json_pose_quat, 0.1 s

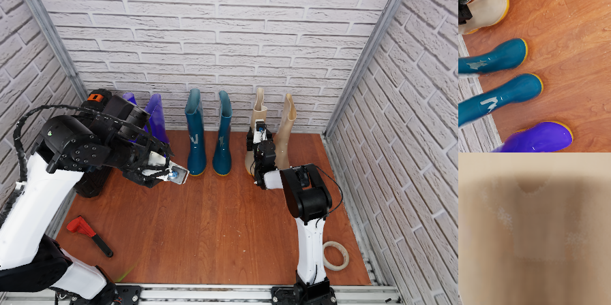R 586 -184 183, 100 4 6, 3 -99 11, 53. L 240 103 385, 40 -40 -82, -77 34 -54, 60. Camera -111 -42 868, 64 -3 -77, 0 -100 4
{"right": {"position": [0.586, -0.184, 0.183], "rotation": [0.024, 0.685, 0.049, 0.726], "gripper": 0.053}, "left": {"position": [0.240, 0.103, 0.385], "rotation": [0.070, -0.495, 0.816, -0.290], "gripper": 0.060}}

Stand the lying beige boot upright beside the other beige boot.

{"right": {"position": [0.595, -0.190, 0.171], "rotation": [0.020, 0.683, 0.025, 0.729], "gripper": 0.013}}
